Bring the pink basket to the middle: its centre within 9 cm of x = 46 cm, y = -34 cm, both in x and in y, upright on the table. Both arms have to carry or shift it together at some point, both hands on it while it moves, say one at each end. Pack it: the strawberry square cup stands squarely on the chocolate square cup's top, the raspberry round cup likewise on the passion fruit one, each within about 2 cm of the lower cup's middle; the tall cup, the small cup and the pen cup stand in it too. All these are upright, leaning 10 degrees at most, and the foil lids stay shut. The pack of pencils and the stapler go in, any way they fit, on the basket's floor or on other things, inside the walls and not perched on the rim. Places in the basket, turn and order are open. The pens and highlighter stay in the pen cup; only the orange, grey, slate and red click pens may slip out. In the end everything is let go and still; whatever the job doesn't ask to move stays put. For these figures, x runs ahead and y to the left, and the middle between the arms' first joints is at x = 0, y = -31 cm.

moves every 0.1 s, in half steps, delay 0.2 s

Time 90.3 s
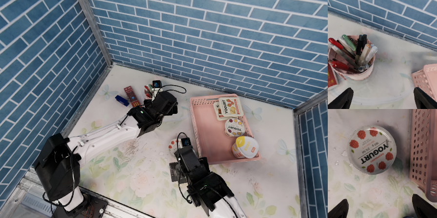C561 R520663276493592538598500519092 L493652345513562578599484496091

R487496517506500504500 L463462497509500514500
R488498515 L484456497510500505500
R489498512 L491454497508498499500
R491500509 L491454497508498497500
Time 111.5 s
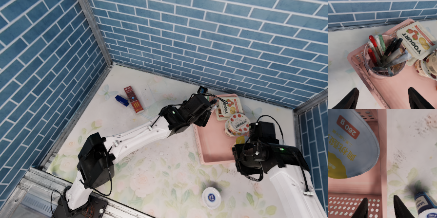C561 R571659279501599514510514401037 L537651332547568557585483449068

L473576475460428492485
L479574480463432491492
L481570481468436492500
L483564487475448494500
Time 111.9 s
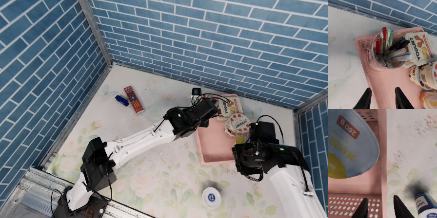C561 R571659279501599514510514401037 L536651327537573558593469481037

L487558492480460498500
L489554497486472503500
L489554504491482505500
L489554504492488509500
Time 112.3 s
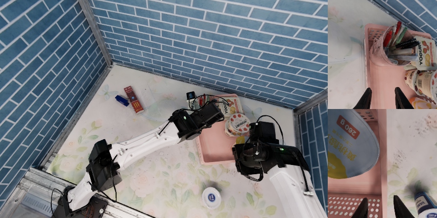C561 R571659279501599514510514401037 L536652324530576558592460504036

L491554503495490510500
L491554503496492512500
L492548503495494510500
L494532502496498508500
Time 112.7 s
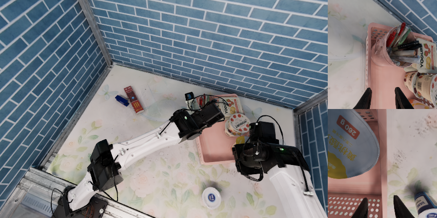C561 R571659279501599514510514401037 L535654324528577558591460510036

L498508501
L501490502
L503488501
L501490502
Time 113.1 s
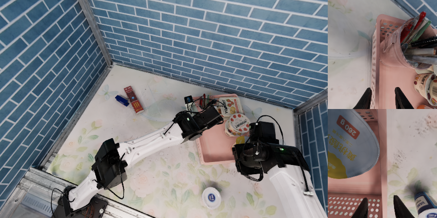C561 R571659279501599514510514401037 L534660324523579556593465512036

L500494500
L500494500
L500494500
L500494500
L500494500
L500496500
L500496500
L500496500
L500496500
L500496500
L500496500
L500496500
L500496500
L500496500
R501528510504500499500 L504520505503500495500
R502554518508500499500 L509542509504498492500
R501576508504500499500 L502564506501498497500
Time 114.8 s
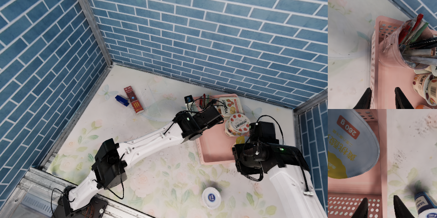C561 R571659279501599515510514402037 L534660324524579557592464512036

R498586494496500501500 L501570502500500500500
R499558498 L501548502
R501530502 L501530504
R499512504 L506510504
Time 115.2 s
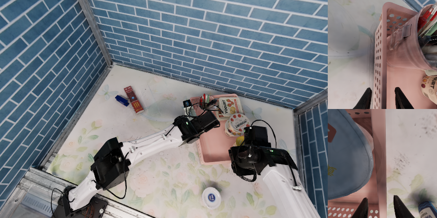C561 R571669279501599513510513401037 L533669324523579556593464512036

R498508501 L505510503
R497510497 L501512502
R498510494 L499512503
R498508494500500500469 L498514501499500503469
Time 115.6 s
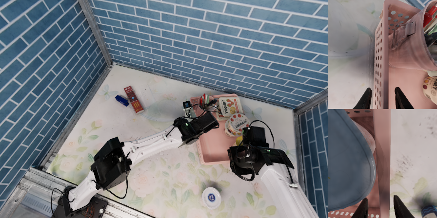C561 R572670280501599514510514402037 L534670324524579557592463512036

R499504496500500500469 L497514499499500503469
R498500501500500500486 L497514499499500503486
L496514499
L497514497
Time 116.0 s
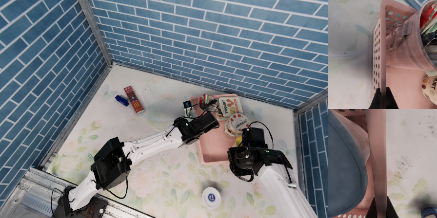C561 R571672279501599514510514401010 L535670324525578557592463511008

L497514497
L499510498
R500498500500504500491 L500508500500500500492
R494498500 L496506501
R485498499500506500491 L491504503501502497492
R470498499500510500491 L480502503
R456498500500512500491 L467500502499504498492
R437498502503512501491 L451500504497506499492
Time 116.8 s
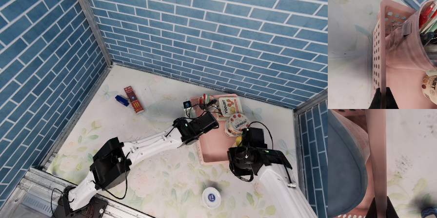C561 R571672279501599513510513401010 L534670324526577558592462509008

R425498504503514503491 L437500506496506499492
R411498504504512505491 L422500505494506500492
R402500503502512506491 L411502506494506500492
R394500504502510506491 L403504505492506501492
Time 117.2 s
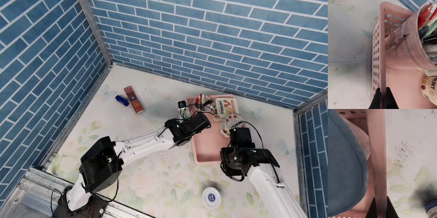C561 R563672278505599512507512401010 L528670325528575559592461506009

R392500504503510508491 L399506506492506503492
R401498507503508508491 L405506506492504503492
R411498511500506506491 L410508507491502503492
R422498511500504506491 L420510508491500503492
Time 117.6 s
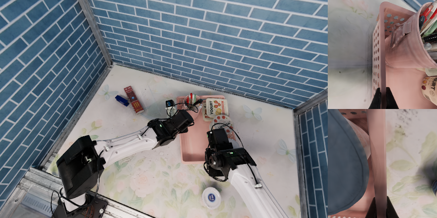C561 R548672278505599513504513401010 L514670326530576558592462503008

R430498511500502506491 L427512508491500503492
R444498510502500506491 L440512503491498503492
R453498509 L446514501491498503492
R467498509 L458514501491496503492
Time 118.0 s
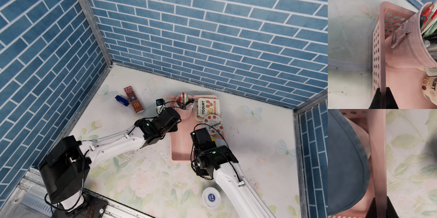C561 R537672278505599513502513401010 L504670327530576558593462501008

R473498509502498506491 L466514501491496503492
R480498509500496506491 L470514499491496503492
R480498509500496506491 L470512499491494503492
R480498509500496506527 L470514499491496503528
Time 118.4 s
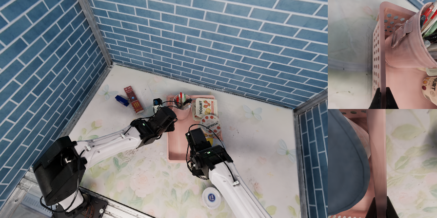C561 R534672278505599513501513401010 L502670327531576558593462500008

R482498508502496506527 L470514499491496503528
R484498508501496504520 L475510500491496503520
L492494501
R506500500 L492494501
R508502497 L492492503
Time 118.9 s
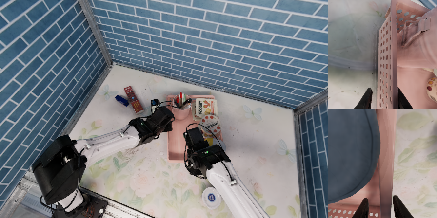C561 R531671280501599514503514401036 L499672327530578555593462503035

R511502488494502496500 L489494499499498504500
R511502482492500494500 L484498495496498508500
R510480480492500494500 L484480495498498507500
R510460480492498496500 L484462495498498507500
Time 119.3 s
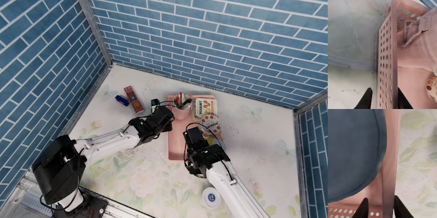C561 R531671280501599514503514401036 L499672327530579554593463504035

R518430484495496497500 L480448496496496508500
R526412483497492497500 L479436501499496509500
R558400477499490498500 L453450522494486515500
R591394470502492499500 L425466542490478520500
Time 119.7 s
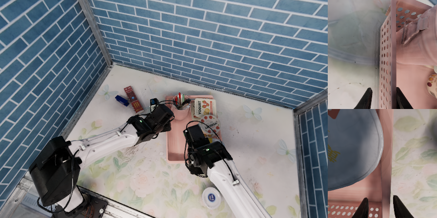C561 R531666279502599512505512401036 L497669325526582550594467505035

R621402464502494499500 L399480563485470526512
R628412466504492499500 L397490572484468527512
R632444460502490499500 L404512574479468526528
R635468457499490498500 L408530571475468525522
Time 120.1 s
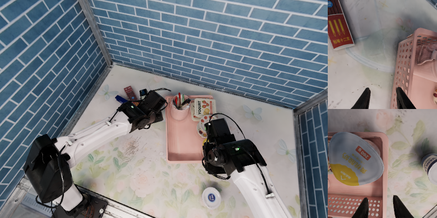C561 R545651278501599514505514401036 L482662333511587548595477520043

R632486454499492498500 L415544568473470521516
R628496453497494499500 L423550566477472518506
R602500458497496499500 L446548558484480514500
R584496466500500500500 L465544552489484510500
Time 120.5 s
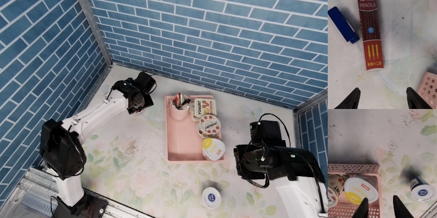C561 R569646274502599515503515401036 L465664346492593536591492541071

R542496475 L492528532496494506500
R515496482 L509518520
R498496488 L518510509
R496496489 L521508512
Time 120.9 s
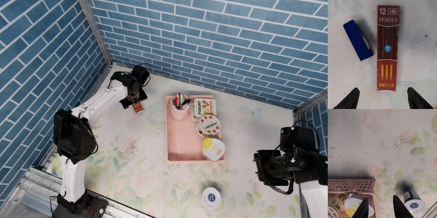C561 R583646270503599514501514401036 L456669352483595528586500551072

R496496489 L522508516506502498500
R496496489 L523508518508504497500
R499496492 L520508516506502498500
R501498496 L515510512
